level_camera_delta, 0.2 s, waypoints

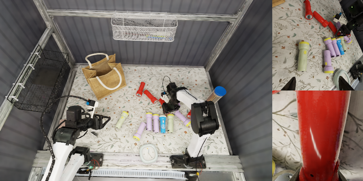R 224 945 410, -13 99 -7, 92 14 36, 46. L -173 771 295, 67 56 48, 74 -57 -37, 62. Camera 968, 0 85 53, 100 0 0

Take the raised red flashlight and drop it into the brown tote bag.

R505456503500500500454 L500500500500500500499
